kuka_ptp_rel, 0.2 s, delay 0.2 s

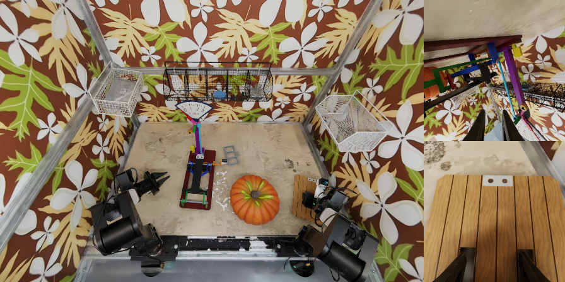R joints -40 63 9 4 -14 -15, 214 -430 19, 62 -20 -76, -33 -94 -1, 59. L joints 30 80 22 7 69 -114, 286 286 111, 65 -71 -29, 76 58 28, 19. Camera -118 66 881, 63 0 -78, 0 -100 0

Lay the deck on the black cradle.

R: PTP_REL {A1 0.25, A2 0.03, A3 0.23, A4 -0.41, A5 0.38, A6 0.26}
R: GRIP(60.5)
L: GRIP(20.0)
